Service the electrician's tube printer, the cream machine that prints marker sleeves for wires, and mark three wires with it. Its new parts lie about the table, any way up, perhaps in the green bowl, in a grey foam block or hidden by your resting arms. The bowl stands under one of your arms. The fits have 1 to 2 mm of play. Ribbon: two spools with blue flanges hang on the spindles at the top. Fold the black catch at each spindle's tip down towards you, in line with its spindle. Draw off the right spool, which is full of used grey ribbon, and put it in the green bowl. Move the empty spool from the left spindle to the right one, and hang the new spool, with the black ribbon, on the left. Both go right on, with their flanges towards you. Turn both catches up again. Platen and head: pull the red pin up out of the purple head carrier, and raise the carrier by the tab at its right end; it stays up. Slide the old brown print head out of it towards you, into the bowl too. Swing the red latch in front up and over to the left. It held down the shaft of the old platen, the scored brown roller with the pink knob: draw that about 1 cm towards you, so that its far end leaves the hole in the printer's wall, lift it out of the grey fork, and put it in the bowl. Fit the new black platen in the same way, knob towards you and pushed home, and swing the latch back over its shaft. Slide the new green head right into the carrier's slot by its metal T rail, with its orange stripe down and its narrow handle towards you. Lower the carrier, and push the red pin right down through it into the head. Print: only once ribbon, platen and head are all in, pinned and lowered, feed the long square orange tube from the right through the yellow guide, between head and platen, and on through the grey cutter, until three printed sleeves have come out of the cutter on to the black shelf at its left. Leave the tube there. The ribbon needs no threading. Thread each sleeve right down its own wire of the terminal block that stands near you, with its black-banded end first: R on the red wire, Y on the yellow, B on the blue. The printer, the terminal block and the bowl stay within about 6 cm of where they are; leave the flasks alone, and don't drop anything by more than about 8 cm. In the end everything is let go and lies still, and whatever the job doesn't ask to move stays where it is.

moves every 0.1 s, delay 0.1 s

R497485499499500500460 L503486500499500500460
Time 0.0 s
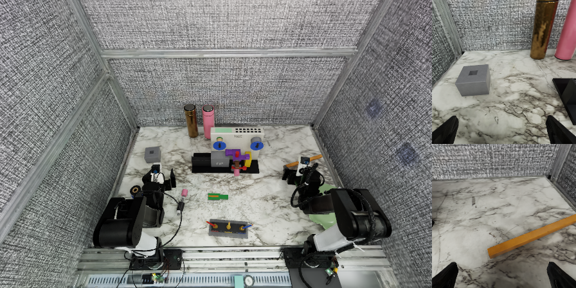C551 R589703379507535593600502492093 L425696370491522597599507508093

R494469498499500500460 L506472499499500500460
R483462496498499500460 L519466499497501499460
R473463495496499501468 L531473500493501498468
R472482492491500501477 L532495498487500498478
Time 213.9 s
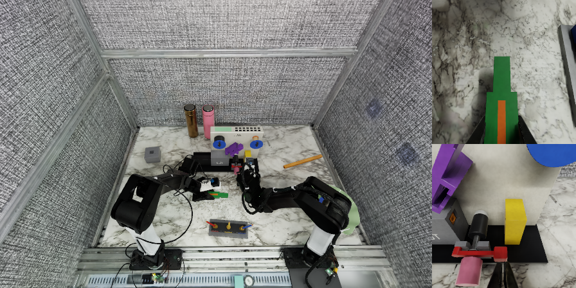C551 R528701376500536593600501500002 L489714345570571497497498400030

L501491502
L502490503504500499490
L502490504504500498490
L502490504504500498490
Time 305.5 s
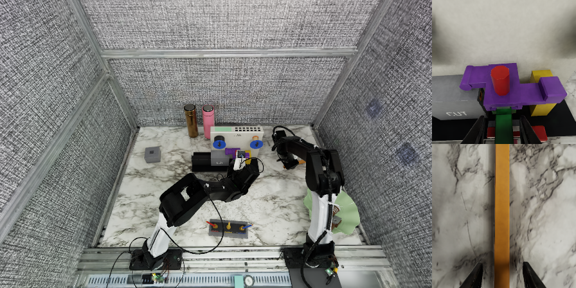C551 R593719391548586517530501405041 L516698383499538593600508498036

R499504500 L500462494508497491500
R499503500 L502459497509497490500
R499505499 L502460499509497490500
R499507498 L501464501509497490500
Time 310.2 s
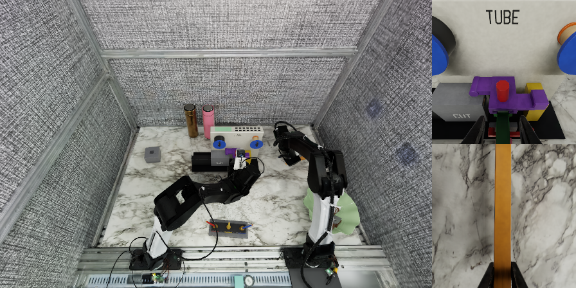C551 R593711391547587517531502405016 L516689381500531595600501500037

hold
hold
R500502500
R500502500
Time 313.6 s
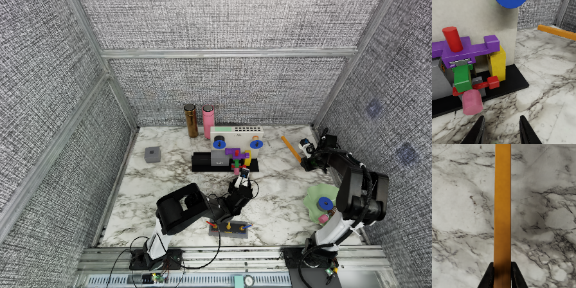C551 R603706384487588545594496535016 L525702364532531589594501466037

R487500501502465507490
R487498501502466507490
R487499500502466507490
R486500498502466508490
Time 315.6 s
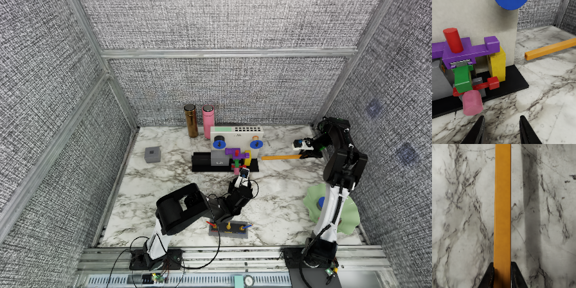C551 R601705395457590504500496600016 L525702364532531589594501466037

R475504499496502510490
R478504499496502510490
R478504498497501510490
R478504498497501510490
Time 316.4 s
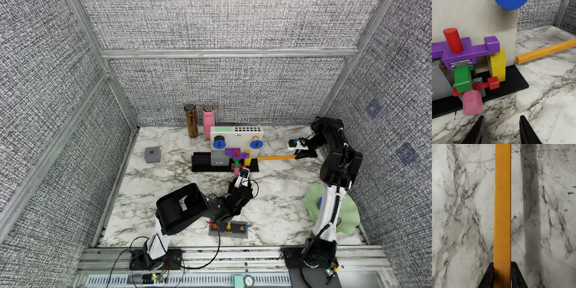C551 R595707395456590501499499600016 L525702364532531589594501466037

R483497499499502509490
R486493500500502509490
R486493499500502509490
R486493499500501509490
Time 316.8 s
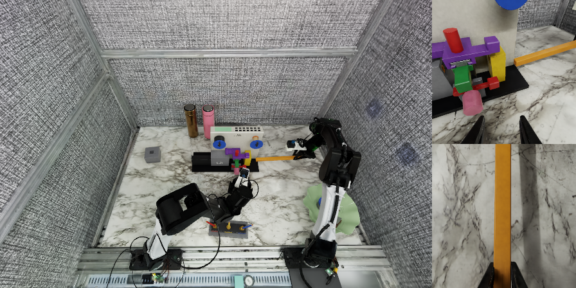C551 R594708395456590500500500600016 L525702364532531589594501466037

R486493499500501509490
R487493499500501509490
R488494499500501508490
R491495498499501506490
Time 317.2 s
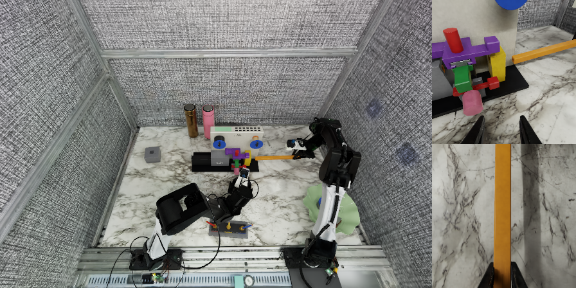C551 R592707396453588501500499600016 L525702364532531589594501466037

R494497498499500504490
R496498498
R499499499
hold
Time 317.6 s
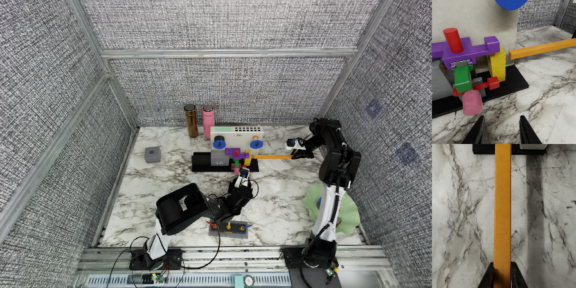C551 R590706395449586500501500600016 L525702364532531589594501466037

hold
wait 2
R499500501
R497500501
R495500501
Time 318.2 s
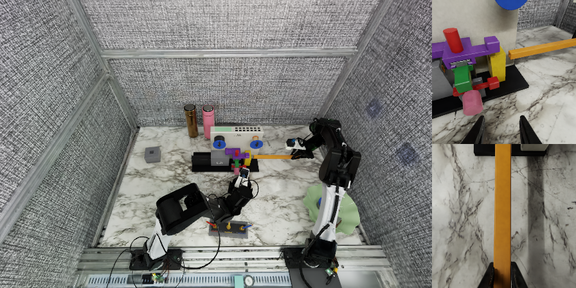C551 R590706395449586500501501600016 L525702364532531589594501466037

R494499501
R495499501
R495499501
R498499502
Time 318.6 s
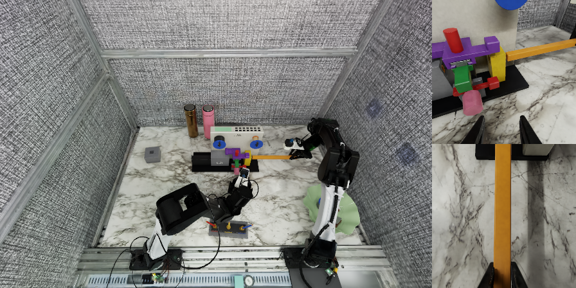C551 R588706395449586499500501600016 L525702364532531589594501466037

R499498502
R501497503
R501497502
R501497502
R501497502
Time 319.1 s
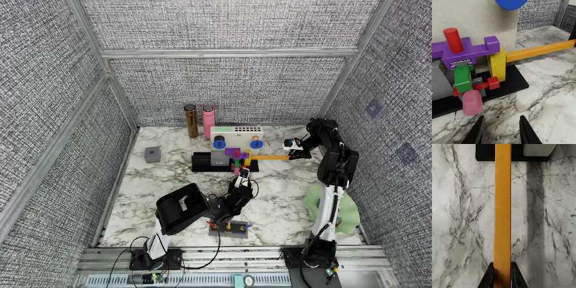C551 R587707394449586498500502600016 L525702364532531589594501466037

R501497502
R501498502
hold
hold
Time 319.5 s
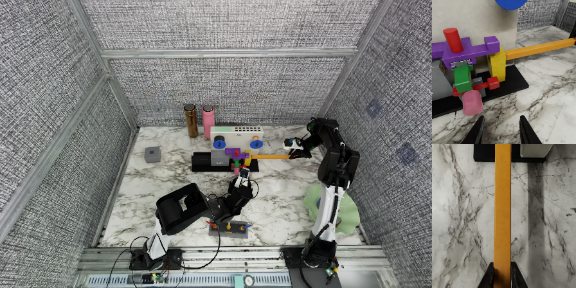C551 R587706395449586500500500600016 L525702364532531589594501466037

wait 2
R498501500
R496501501
R494501500
R493501500
R493501499
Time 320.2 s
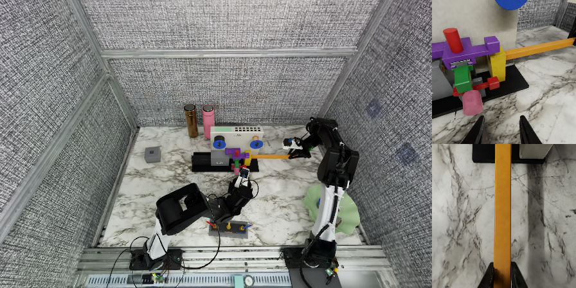C551 R586706395449586500500500600016 L525702364532531589594501466037

R493499500
R492499501
R491499501
R489500500
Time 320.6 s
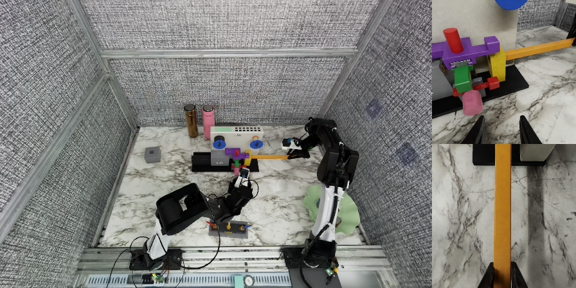C551 R585706395449586500501500600016 L525702364532531589594501466037

R487501500
R488501500
R488501501
R488502501
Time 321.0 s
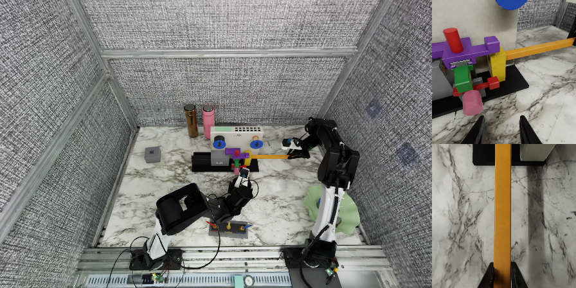C551 R585705395450587501502500600016 L525702364532531589594501466037

R488502501
R488502501
R488502501
R489502501
R489502501
R489503501
R489503501
R489503501
R489503501
R489503501
R496503500498498502490
R504503498498498502490
R511502498498498502490
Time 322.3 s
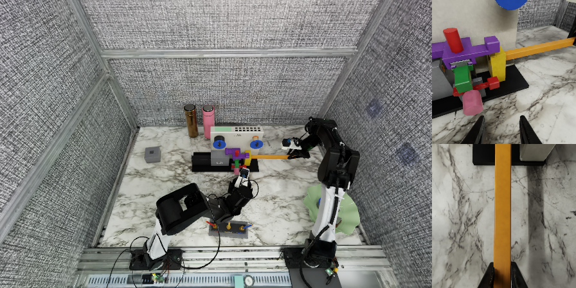C551 R585705395451587501501499600016 L525702364532531589594501466037

R520505498498498502490
R525506498497499503490
R528506497497500503490
R527507496497501503490
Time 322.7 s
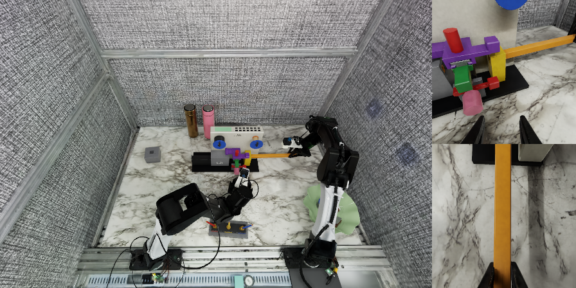C551 R587703396451587502499498600016 L525702364532531589594501466037

R519510494496500502490
R511512493496500502490
R508512494496499502490
R508512495496499502490
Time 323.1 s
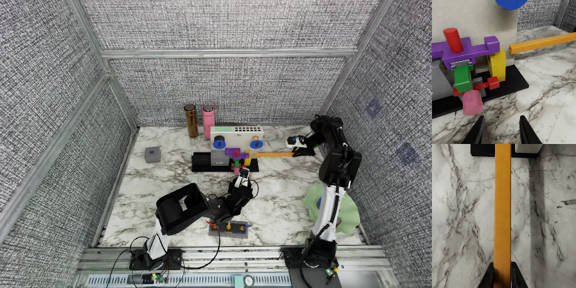C551 R591703396450587503500497600016 L525702364532531589594501466037

R508512495496499502490
R508512495496500502490
R508510495497500502490
R507506497
R500502499
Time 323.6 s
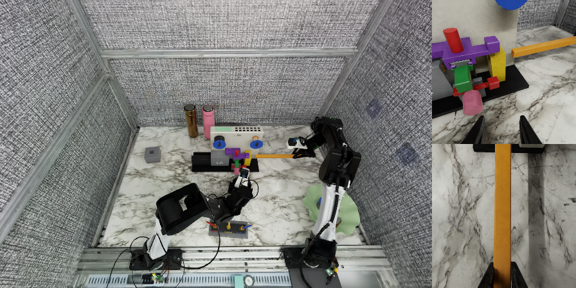C551 R593705395449586500500500600016 L525702364532531589594501466037

R493501501
R490499502501500500490
R489499501
R487499501
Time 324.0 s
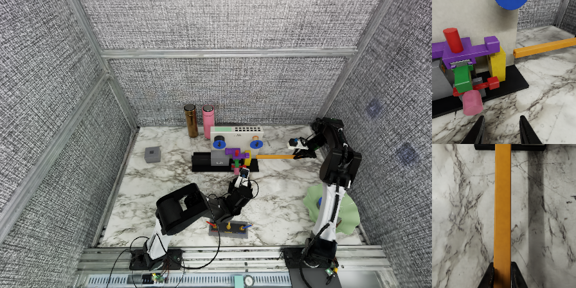C551 R593706395448586499500501600016 L525702364532531589594501466037

R487496502
R490492504503501499490
R494489504503501499490
R497486505504501498490
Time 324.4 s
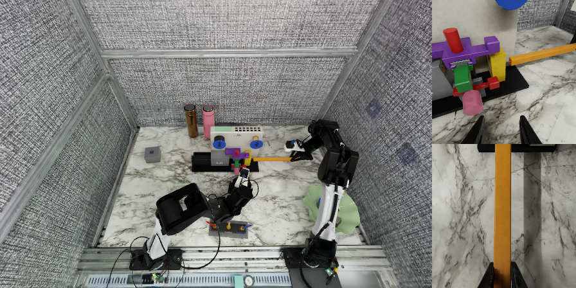C551 R590709394448585496499504600016 L525702364532531589594501466037

R498486505504501498490
R498486505504501498490
R498486505504501498490
R498486505504501498490
R499488504504501499490
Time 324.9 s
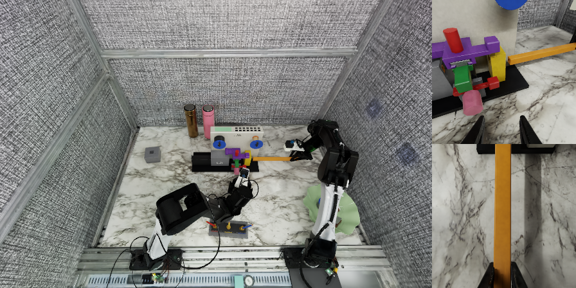C551 R589708394448585497500504600016 L525702364532531589594501466037

R500492503503501499490
R501498502
R501503500
R501505499
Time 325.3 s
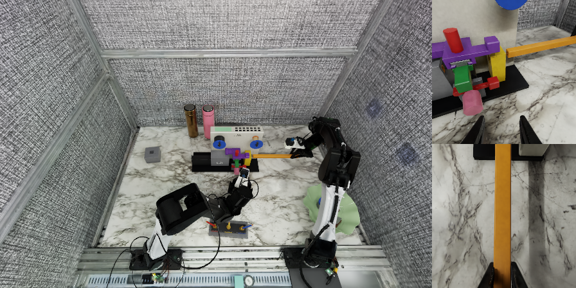C551 R589705395449586501500499600016 L525702364532531589594501466037

R500505498
R500505498
R500504498
R501502499
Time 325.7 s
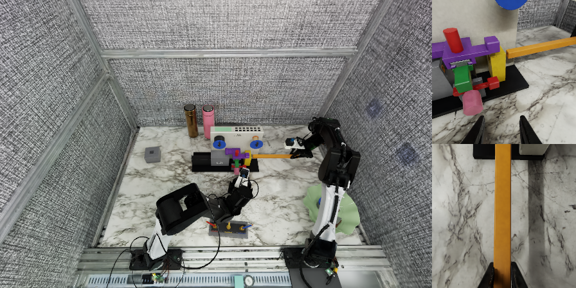C551 R589705395449586500501500600016 L525702364532531589594501466037

R501502499
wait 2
R498502499
R497502500
R496502499
R495501498
R495501499
R497498500
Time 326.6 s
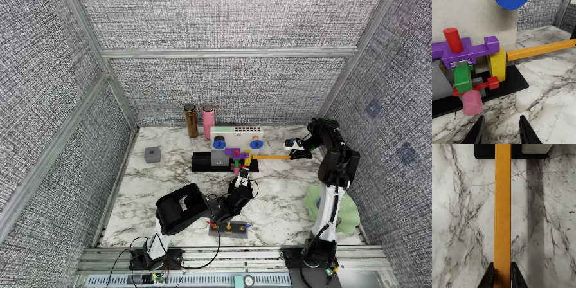C551 R588707394449586499501502600016 L525702364532531589594501466037

R498495502
R499495502
R499495501
R499494501
R499495501
R499495501
R499495501
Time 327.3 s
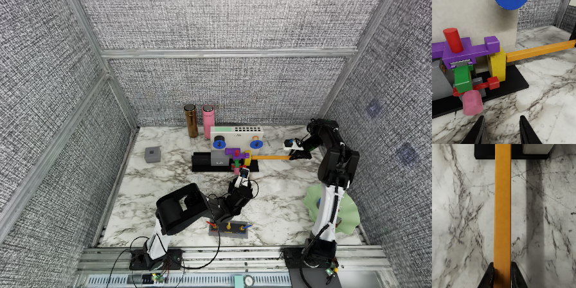C551 R588707394449586499501501600016 L525702364532531589594501466037

R499497500
hold
hold
hold
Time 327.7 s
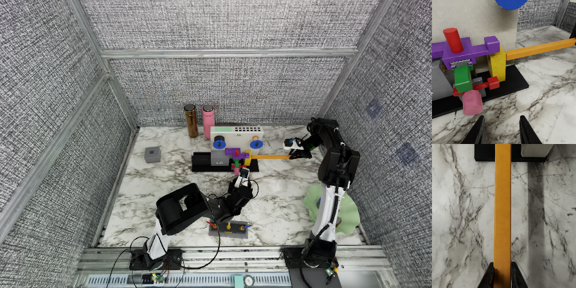C551 R587706395449586500501500600016 L525702364532531589594501466037

hold
R498501500
R496501501
R494500501
R493500501
R493500500
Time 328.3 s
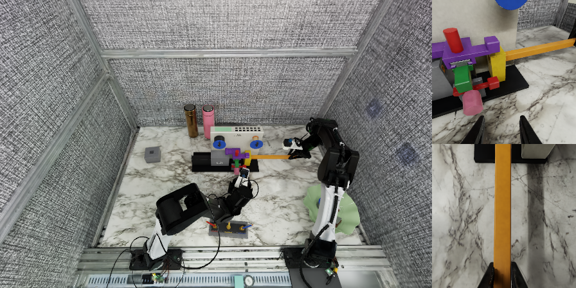C551 R586706395449586500500501600016 L525702364532531589594501466037

R493499501
R493499501
R492500502
R490501501
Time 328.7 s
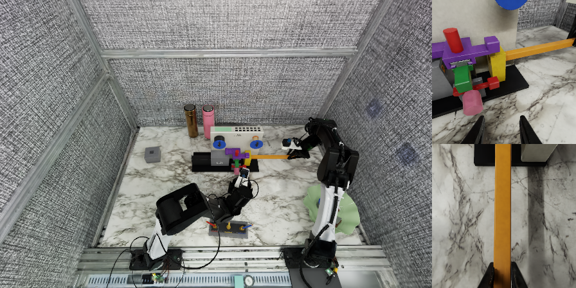C551 R585706395449586500501501600016 L525702364532531589594501466037

R491501500
R495500500
hold
hold
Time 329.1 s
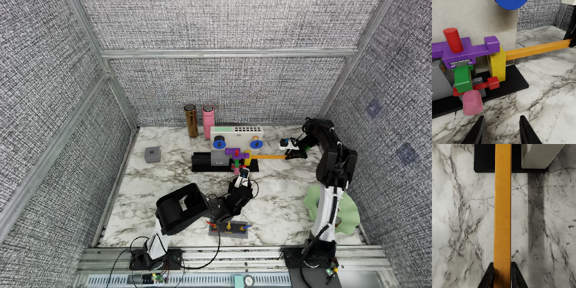C551 R582706395449586500501501600016 L525702364532531589594501466037

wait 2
R494500501
R488499503500501500490
R483499502
R481499502
R481499502
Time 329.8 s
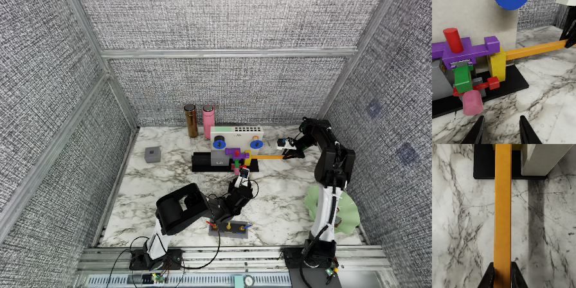C551 R578706395449586499500501600016 L525702364532531589594501466037

R483500502
R488500502
R491500502
R492500502
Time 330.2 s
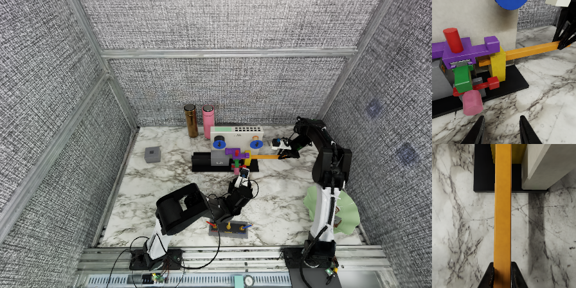C551 R573706395449586499501501600016 L525702364532531589594501466037

R495500501
R494500502
R493500502
R494500502
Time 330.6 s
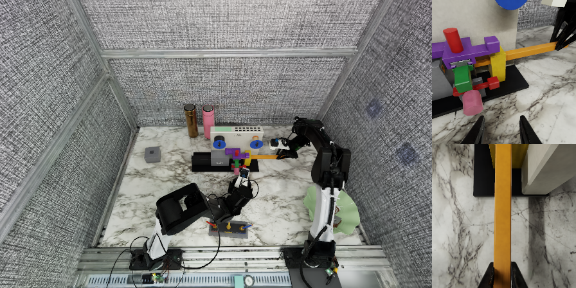C551 R571706395449586499501501600016 L525702364532531589594501466037

R493500501
R493500501501499500490
R494500501
R496500501
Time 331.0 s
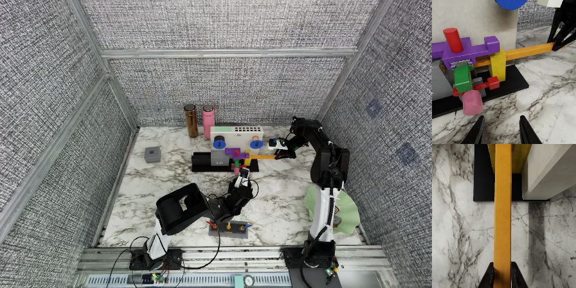C551 R568706395449586499501501600016 L525702364532531589594501466037

hold
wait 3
R497500501
R494500501500501500490
R492500502
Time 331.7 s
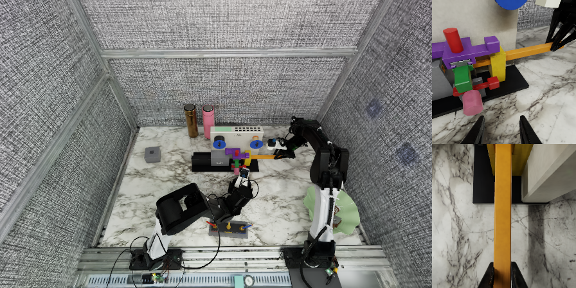C551 R567706395449586500500501600016 L525702364532531589594501466037

R491500501
R491499501
R492500501
R494500501
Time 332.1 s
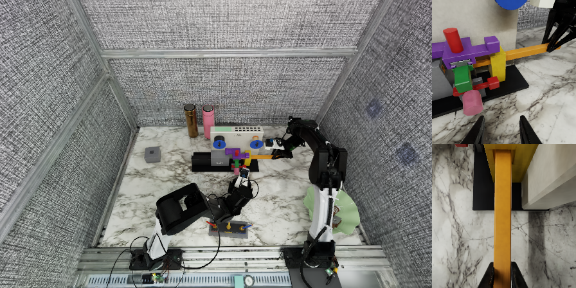C551 R564706395449586500501501600016 L525702364532531589594501466037

R497500501
hold
hold
hold
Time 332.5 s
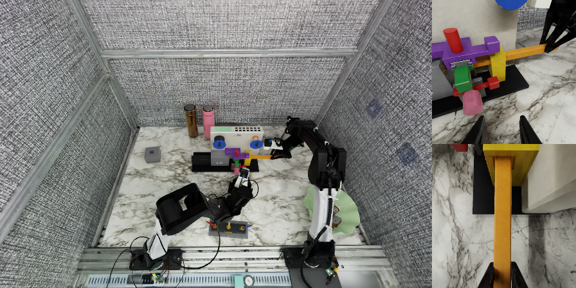C551 R563706395449586500501501600016 L525702364532531589594501466037

R501500501500500500525 L492499504494495497500
R501500501500500500525 L484498508489491493500
R501500501501500500520 L479495511485487489500
L476491515483485486500
L475493515482484485500
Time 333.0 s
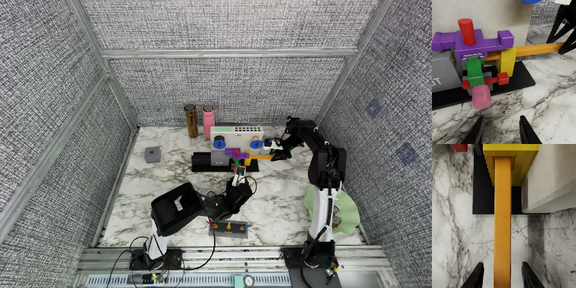C551 R563706395449586500501501600039 L521702365527538588596494474037

L475498512480485486500
L475501510479485487500
L476502509479485487500
L476501509479485486500
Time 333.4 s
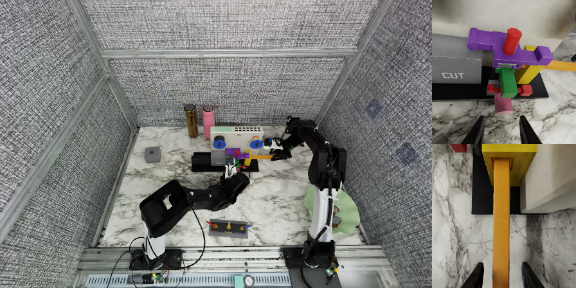C551 R563705395449586501501500600039 L513699370518550585597477493037

L475501508479485486500
R507487499500502502500 L476501507480486487500
R514474499500505504500 L478500506481487487500
R515469499500506504500 L484500503484490490500
